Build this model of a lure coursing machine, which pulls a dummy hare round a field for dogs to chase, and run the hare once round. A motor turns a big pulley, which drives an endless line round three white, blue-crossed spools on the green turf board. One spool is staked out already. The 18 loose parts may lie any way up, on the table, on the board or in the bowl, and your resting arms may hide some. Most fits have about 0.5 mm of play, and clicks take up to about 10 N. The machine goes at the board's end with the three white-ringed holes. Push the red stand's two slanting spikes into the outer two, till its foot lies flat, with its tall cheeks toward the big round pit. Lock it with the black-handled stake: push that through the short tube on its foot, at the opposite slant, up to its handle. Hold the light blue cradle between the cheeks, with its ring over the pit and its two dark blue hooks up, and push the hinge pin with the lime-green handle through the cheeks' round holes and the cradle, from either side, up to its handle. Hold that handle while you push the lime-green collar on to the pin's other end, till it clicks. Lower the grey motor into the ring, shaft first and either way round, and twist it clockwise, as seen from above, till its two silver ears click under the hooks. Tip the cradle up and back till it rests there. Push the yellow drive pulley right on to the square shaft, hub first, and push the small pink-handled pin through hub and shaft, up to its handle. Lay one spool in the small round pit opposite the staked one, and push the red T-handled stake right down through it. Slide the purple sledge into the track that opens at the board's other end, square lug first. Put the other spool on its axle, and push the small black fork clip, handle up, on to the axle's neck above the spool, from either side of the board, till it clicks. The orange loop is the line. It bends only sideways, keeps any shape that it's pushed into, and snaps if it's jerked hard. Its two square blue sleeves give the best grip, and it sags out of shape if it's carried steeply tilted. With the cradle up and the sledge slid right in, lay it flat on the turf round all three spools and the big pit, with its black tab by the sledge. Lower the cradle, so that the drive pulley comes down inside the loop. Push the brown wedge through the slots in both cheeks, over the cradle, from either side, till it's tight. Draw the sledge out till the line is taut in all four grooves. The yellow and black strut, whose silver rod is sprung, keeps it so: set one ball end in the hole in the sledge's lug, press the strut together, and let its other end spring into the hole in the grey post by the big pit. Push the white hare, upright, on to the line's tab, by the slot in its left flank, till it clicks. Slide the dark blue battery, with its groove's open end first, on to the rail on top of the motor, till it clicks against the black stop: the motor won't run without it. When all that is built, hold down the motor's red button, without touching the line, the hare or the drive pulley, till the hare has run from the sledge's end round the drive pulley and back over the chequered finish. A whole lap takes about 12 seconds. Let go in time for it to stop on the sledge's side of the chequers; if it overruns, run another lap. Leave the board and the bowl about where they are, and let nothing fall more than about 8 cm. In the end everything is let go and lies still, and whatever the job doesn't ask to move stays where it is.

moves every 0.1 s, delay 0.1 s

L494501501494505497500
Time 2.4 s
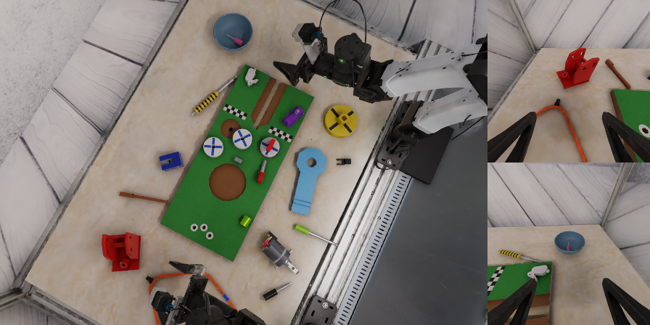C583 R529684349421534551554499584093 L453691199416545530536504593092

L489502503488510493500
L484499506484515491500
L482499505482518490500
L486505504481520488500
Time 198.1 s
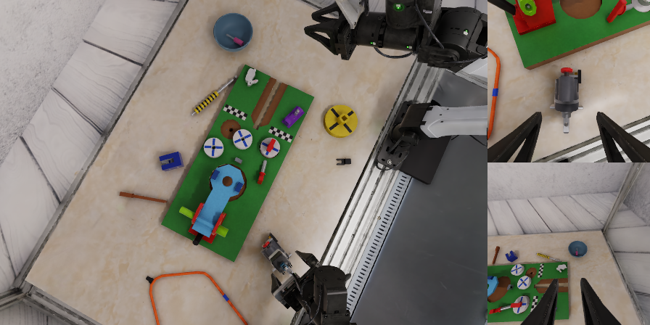C583 R535639338422549540548506587032 L529693209466586538574500567076

L497512498498500500500
L496514499
L497513498
L499511498
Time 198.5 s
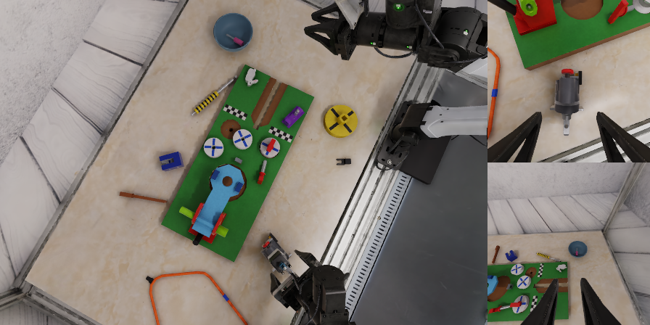C583 R535639338422549539547505588032 L529694209466586538574500568076

L500509499
L500508498
L500509497
L500509497
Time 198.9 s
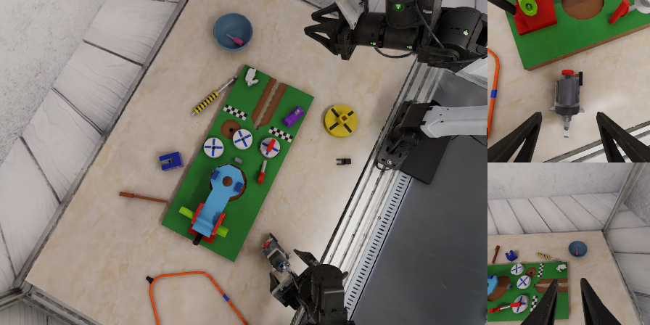C583 R535639338422549539547505588032 L528694210466586538574500568076

L501507498
L501503500
L502502501
L501501500
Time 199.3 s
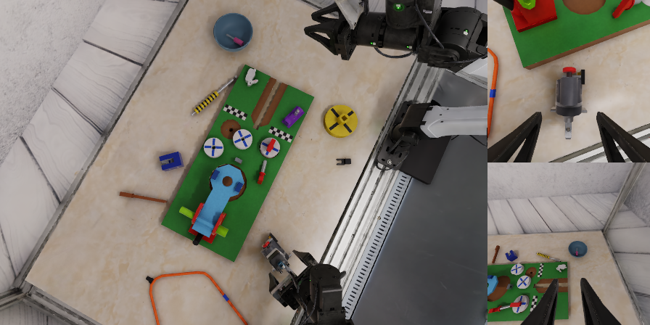C583 R535639338422549539547505588032 L528696209466586537574501567076

hold
hold
hold
L497507506501501500500
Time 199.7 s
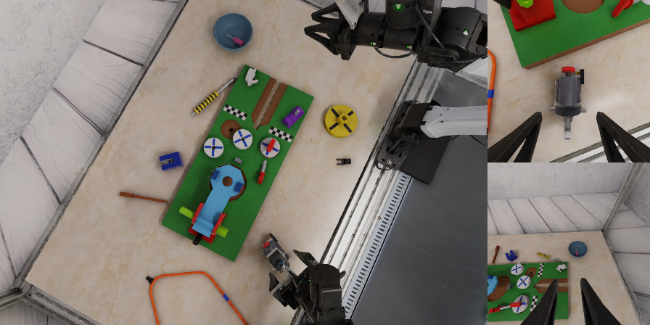C583 R535639338422549539547505588032 L528696209466587537574500567076

L494513511502502500500
L494514512503503500500
L494512512503503500500
L495508512504503501500
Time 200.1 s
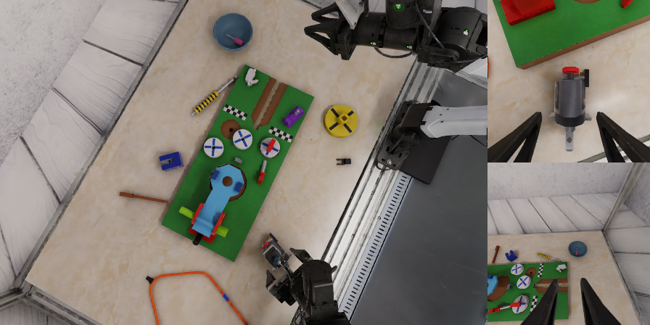C583 R535639338422549539547505588032 L527700210467587535574501567076

L495507511503502501500
L496507509
L497506507
L497505506501500500500
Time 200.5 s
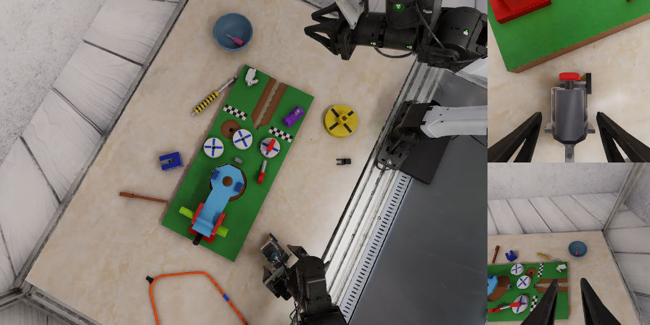C583 R535639338422549539548505588032 L525705212468587536576501566076

L497506505
L497506504
L498505503
L499503503
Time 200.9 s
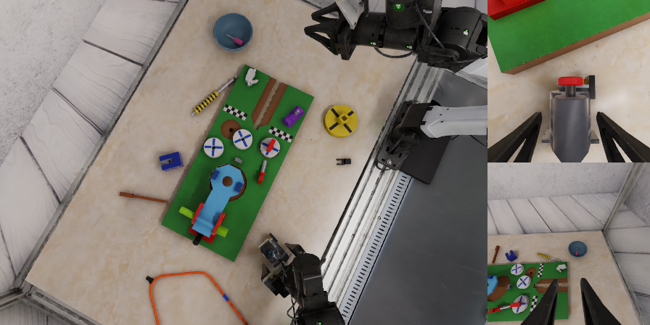C583 R535639338422549539548505588032 L525707212468588536575501566076

L499501503
L499499503
L499499502
hold
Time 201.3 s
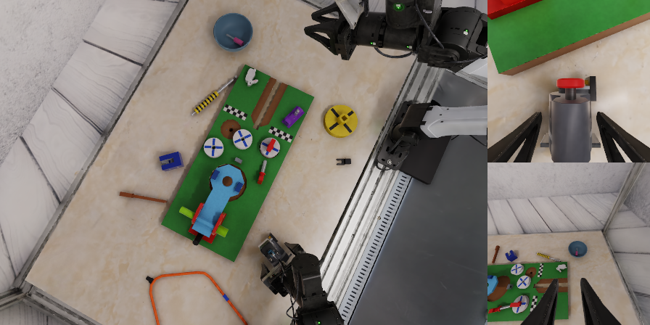C583 R535639338422549539548505588032 L524708212468587537575500566076

hold
L500499501500500500460
L500500501499500500460
L500500500499500500460
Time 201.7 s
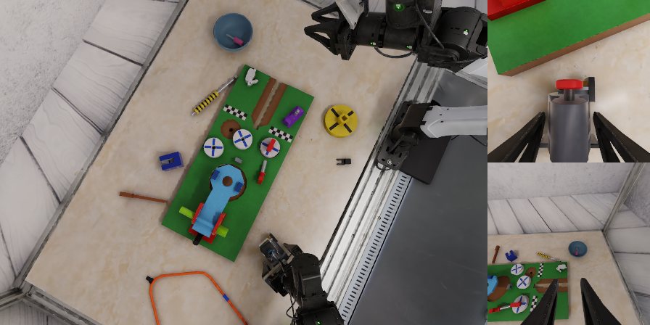C583 R535639338422549539548505588032 L524708213468587537576500565067

L500500500499500500460
L500499501500500500460
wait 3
L500498501
hold
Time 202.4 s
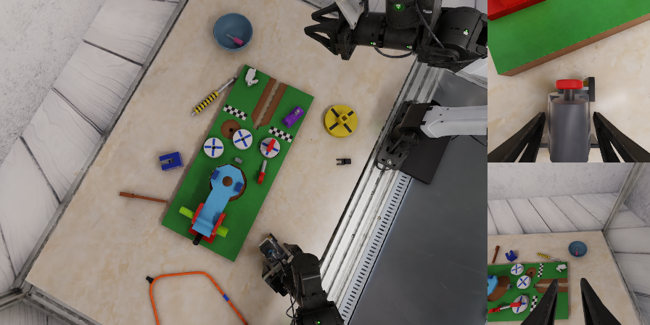C583 R535639338422549539548505588032 L524708213468587537576500565067

hold
hold
L501502495497499500514
L502504490495499499510
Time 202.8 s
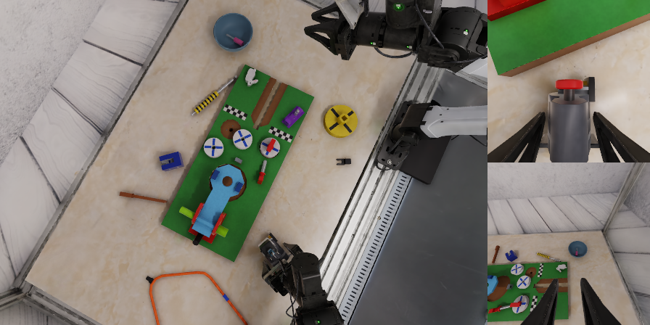C583 R535639338422549539548505588032 L524708213468587537576500566067

L505493486495499499509
L508479485
L510465490502499501500
L511460492504499502500
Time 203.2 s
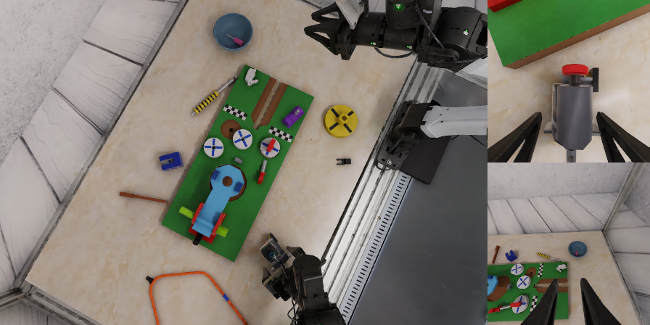C583 R535639338422549539548505588032 L525707210469589533576502565077

L507475491
L502490490
L499499490497497501500
L498500494
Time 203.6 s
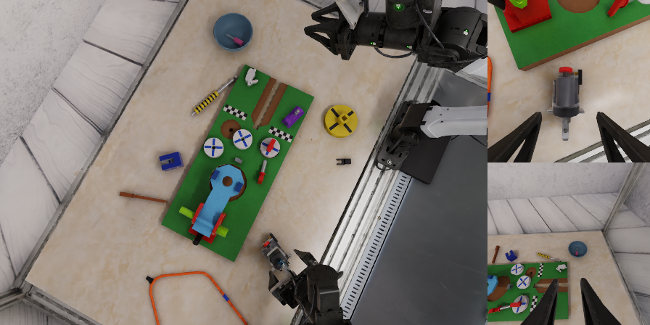C583 R535639338422549539548505588032 L529696209468587538576499565077

L498498497
L498497499
L498497500
L499498501
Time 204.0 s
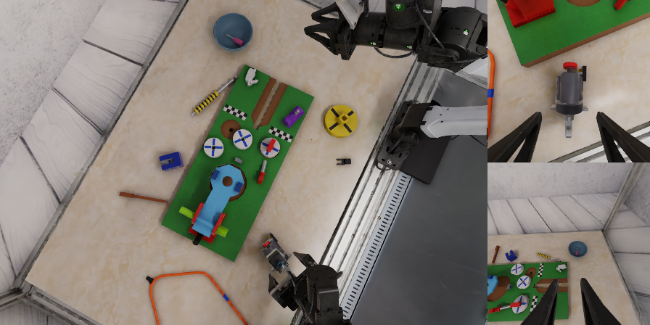C583 R535639338422549539548505588032 L528697208468588536575501566077

L500498501
L500498501
L500499501
hold
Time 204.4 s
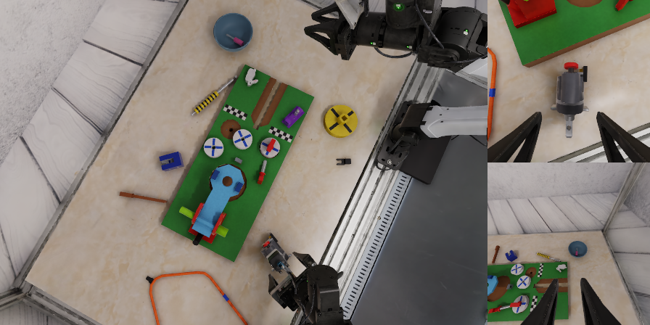C583 R535639338422549539548505588032 L528697208467587536575501566077

R500500500501500500500 L501494501502501500500
R500500500502499499500 L502489502
L503486502
L503490501
L501499498
L499507496
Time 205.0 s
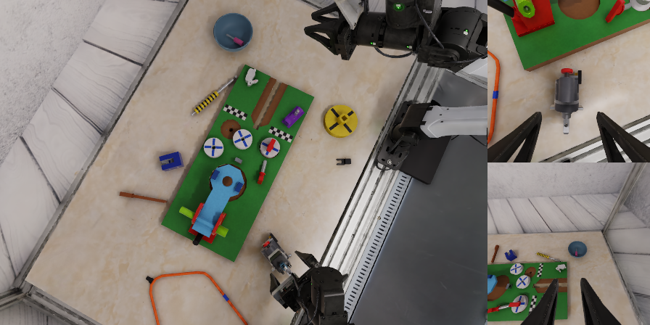C583 R535639338422549539547504588032 L529693209467586539576500565077

L497510497
L497512497498499499500
L497515498
L498513498
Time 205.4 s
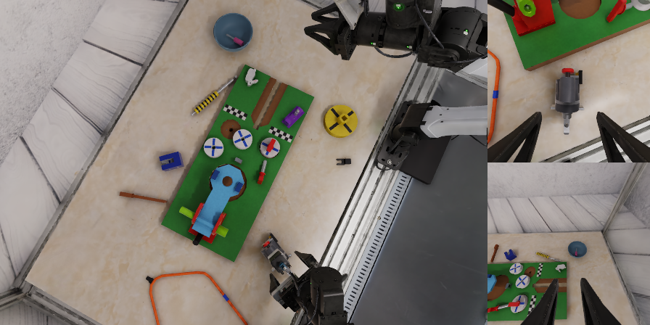C583 R535639338422549539547503588032 L528693209467586538575500566077

L499511498
L500509498
L500509498
L500509498
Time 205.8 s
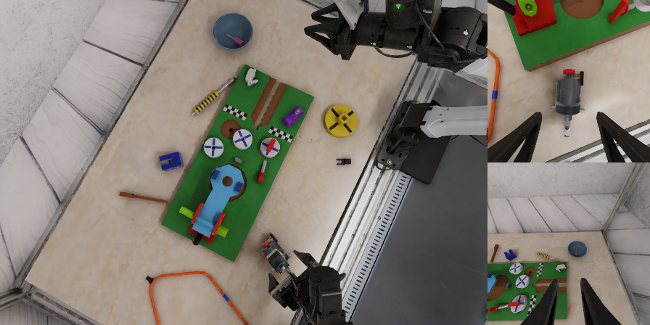C583 R535639338422549539547503588032 L528694209466586538575499566077

L500509497
L501508497
L502504499
L501502500
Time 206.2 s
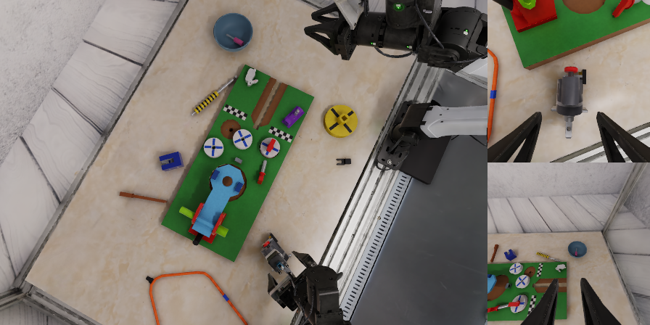C583 R535639338422549539547503588032 L528696209467587537575500566077

L501500501
hold
hold
hold
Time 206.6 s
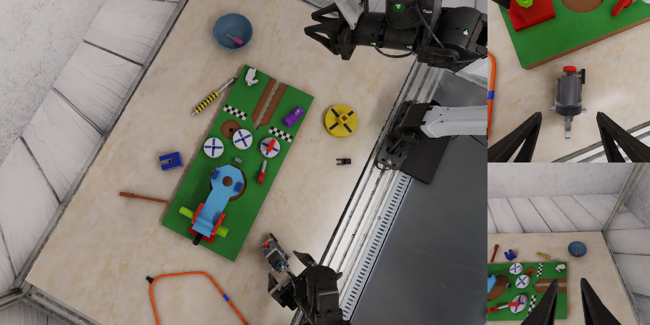C583 R535639338422549539547503588032 L528696209468587538575500566077

L497507507501502501500
L494513512503503501500
L494514513503504501500
L494512513503503501500
L495507513503503501500
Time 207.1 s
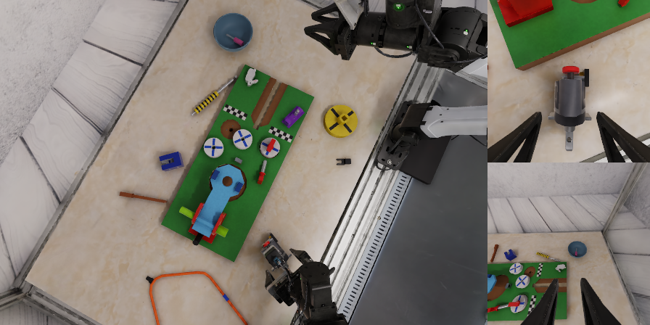C583 R535639338422549539547503588032 L527701210468587537576501564077

L495508511503502500500
L495507508
L497506507
L497505506501501501500
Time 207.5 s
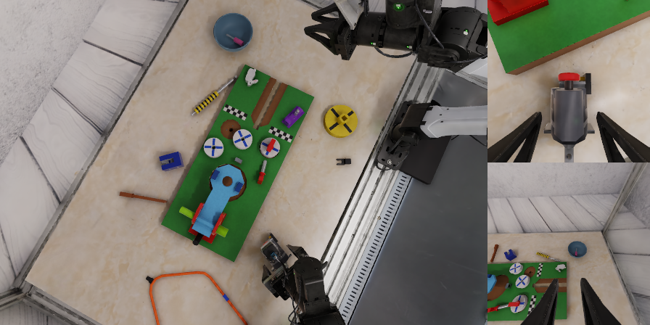C583 R535639338422549539547503588032 L525705212469587537577500564077

L498506505
L497506503500500500500
L497505502
L497503502
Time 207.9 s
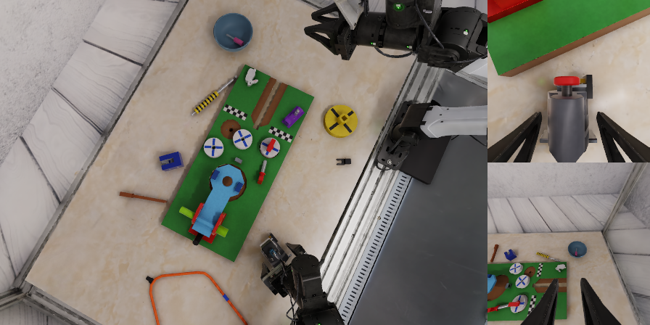C583 R535639338422549539547503588032 L525707212469588537578501563077

L499501502
L499500502
hold
hold
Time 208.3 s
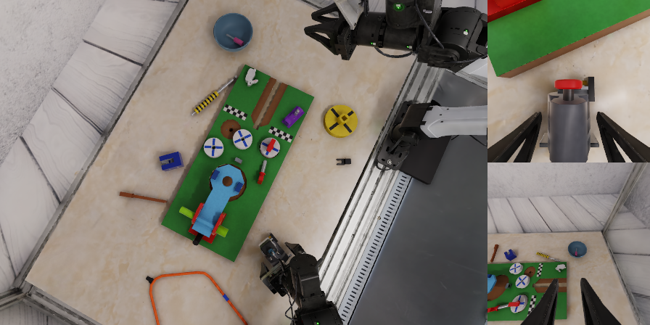C583 R535639338422549539547503588032 L524708213469587537578500563077

L500500500500500500460
L500500500500500500460
L500500500500500500460
L500500500500500500460
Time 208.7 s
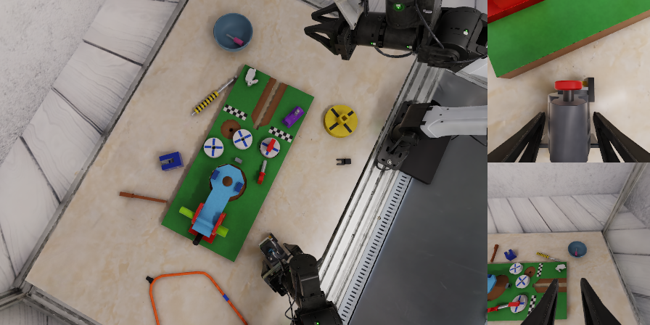C583 R535639338422549539547503588032 L524707213469587538578500563067

L500500500500500500460
hold
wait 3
L501502495497500500514
L502505490495499499510
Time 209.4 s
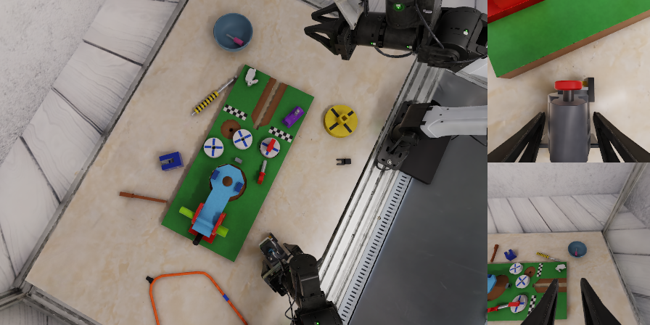C583 R535639338422549539547503588032 L524707213469587538578500563067

L505493486495499499509
L509481483496499499500
L511467487500500500500
L511458493503500501500
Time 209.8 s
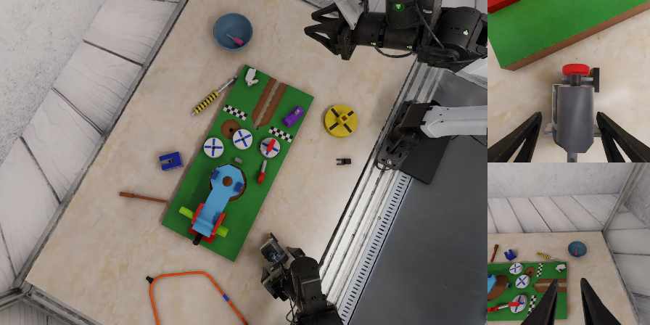C583 R535639338422549539547503588032 L526706210470589535578501563077

L507470494
L503485492
L500496491497497501500
L500497494498498501500
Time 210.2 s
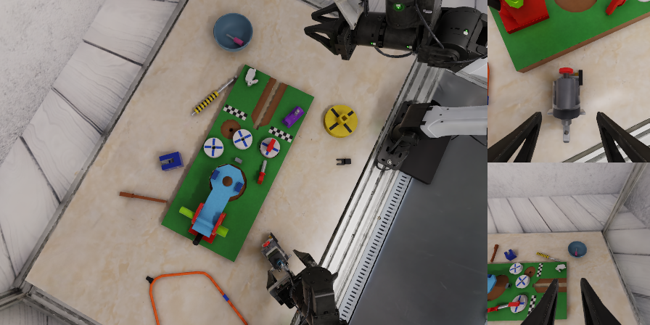C583 R535639338422549539547503588032 L528697209470587540578498562077

L499495498
L499495500
L499495502
L499496502
